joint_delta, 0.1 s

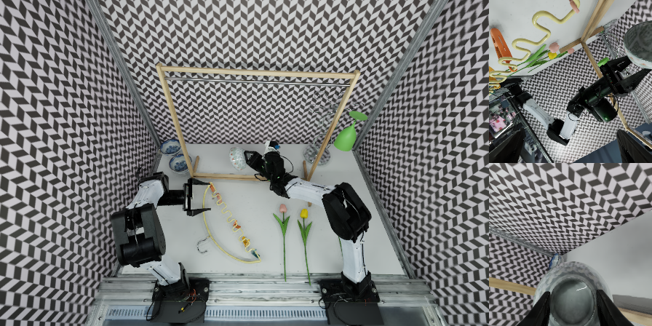R joints 36 119 80 28 2 55, 497 54 200, 81 54 -22, 17 -58 -80, 45. L joints 16 95 62 -66 73 -49, 294 223 188, 21 -93 -30, 87 3 49, 94. Camera -108 72 902, 62 0 -78, 0 -100 0

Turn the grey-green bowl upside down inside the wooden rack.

R470553608362453334455 L505506502482510505501
